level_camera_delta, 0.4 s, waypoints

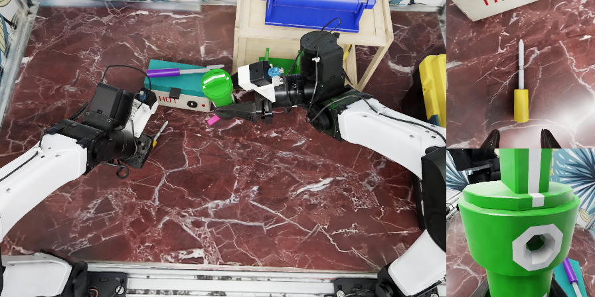R 2 607 371, -99 15 -1, -5 -23 97, 40. L -171 761 345, 19 90 39, 89 1 -46, 37. Camera 822, 1 91 41, 100 -1 0

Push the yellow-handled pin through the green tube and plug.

R500500500500500500460 L505527509498500500501
